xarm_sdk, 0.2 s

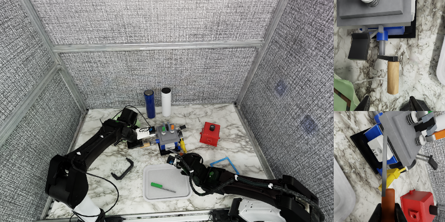R 257 -100 134, 81 20 -55, 58 -37 72, 14. L 349 123 153, 28 -33 -90, -96 -20 -22, 45. Camera -124 6 885, 68 -3 -73, -5 -100 -1
right.set_servo_cartesian([257.1, -99.7, 134.0, 127.3, -24.6, 85.9])
right.set_gripper_position(128)
left.set_servo_cartesian([348.6, 123.5, 152.8, -166.4, -21.9, -83.2])
left.set_gripper_position(410)

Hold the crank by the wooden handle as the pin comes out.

right.set_servo_cartesian([244.2, -92.2, 126.4, 138.3, -29.2, 84.4])
right.set_gripper_position(0)
left.set_servo_cartesian([343.4, 134.3, 135.1, -167.4, -19.7, -83.0])
left.set_gripper_position(413)
